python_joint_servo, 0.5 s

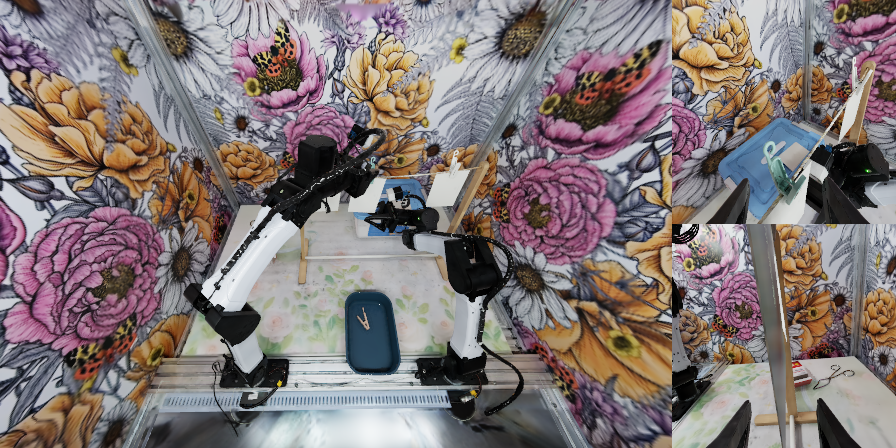R joints 11 122 75 88 -77 47, 412 -54 282, -2 99 14, 100 4 -9, 46. L joints -37 103 125 -33 10 6, 394 -28 478, 67 -72 -20, -74 -67 -8, 53. Camera -67 58 795, 65 -1 -76, -1 -100 0
right.servo_j([0.189, 2.126, 1.317, 1.537, -1.339, 0.819])
right.gripper.move(0.046)
left.servo_j([-0.641, 1.798, 2.190, -0.584, 0.180, 0.103])
left.gripper.move(0.053)

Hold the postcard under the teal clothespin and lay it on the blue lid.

right.servo_j([0.201, 2.102, 1.342, 1.516, -1.313, 0.854])
left.servo_j([-0.648, 1.889, 2.261, -0.580, 0.174, 0.100])
left.gripper.move(0.054)
